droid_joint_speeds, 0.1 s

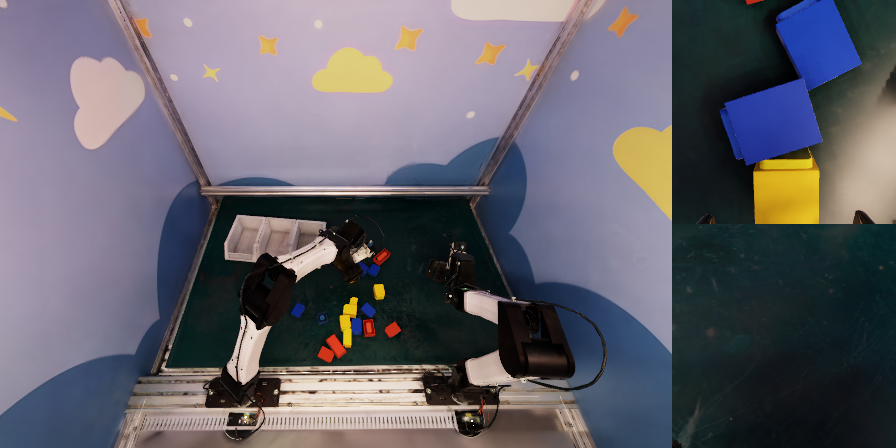R joints -2 86 29 20 10 8, 369 -350 63, 76 -20 -62, -27 -96 -2, 97. L joints -38 123 95 -44 7 21, 360 -12 53, 15 -28 -95, -88 -48 0, 64. Camera -113 48 908, 63 -1 -78, -1 -100 0

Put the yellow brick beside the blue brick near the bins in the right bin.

[0.00, 0.00, 0.00, 0.00, 0.00, 0.00, 0.01, -0.01, 0.05, -0.02, 0.07, 0.00, -0.01, 0.34]
